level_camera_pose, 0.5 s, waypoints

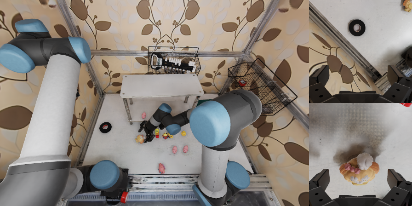R -82 843 406, -55 78 -29, 47 0 -88, 85. L -401 441 454, 0 100 -1, 73 -1 -68, 85. Camera 880, 1 76 65, 100 -1 0
R480711351445578471547500412085 L400610364500600499573499432085

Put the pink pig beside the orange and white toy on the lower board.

R479712351445578471547500412085
